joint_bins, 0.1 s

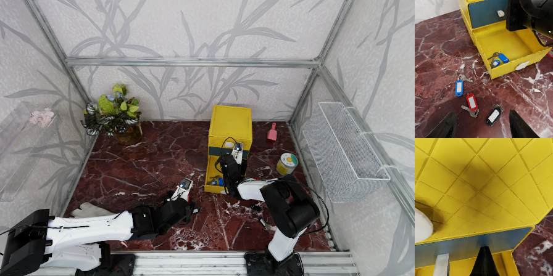R joints 30 99 41 29 43 20, 418 -200 116, 89 -28 -36, -29 -96 2, 0. L joints -69 76 41 -10 -35 -27, 207 16 149, 73 -36 -58, -45 -89 -3, 64. Camera -108 -49 898, 63 -1 -78, 0 -100 1

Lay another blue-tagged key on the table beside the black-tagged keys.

128 128 128 128 128 128 0 125 131 126 133 125 125 178
